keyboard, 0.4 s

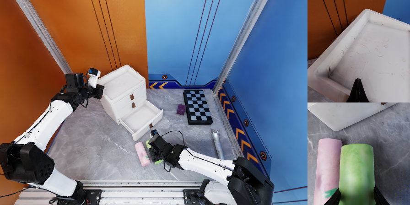R -2 736 270, -35 84 41, 89 17 42, 41. L -296 514 549, 28 50 82, 94 1 -33, 0. Camera 795, -1 76 65, 100 1 0

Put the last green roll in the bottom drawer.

R> a56 r43 w57 i6 q11 x41 L> d1
